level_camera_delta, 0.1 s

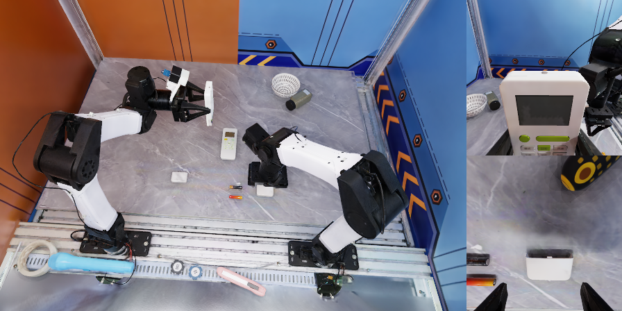R 113 790 355, -1 100 2, 100 1 -5, 70. L -67 596 519, 100 0 -7, -7 -3 -100, 54. Camera 842, 1 86 50, 100 -1 0

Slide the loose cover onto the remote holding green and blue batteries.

R503500498498502498501 L498500501500499500458
